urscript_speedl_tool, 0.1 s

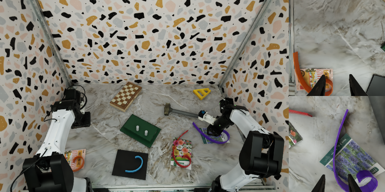R 412 802 438, -10 99 13, 69 -2 73, 38. L -280 720 420, -4 96 29, 99 0 17, 38. Camera 882, 3 76 65, 100 -4 0

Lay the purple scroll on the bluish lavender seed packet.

speedl(in_tool([0.003, -0.002, 0.003, 0.00, 0.00, 0.00]), a=5) # right
rq_move(152) # right
speedl(in_tool([0.000, 0.000, 0.000, 0.00, 0.00, 0.00]), a=5) # left
rq_move(154) # left
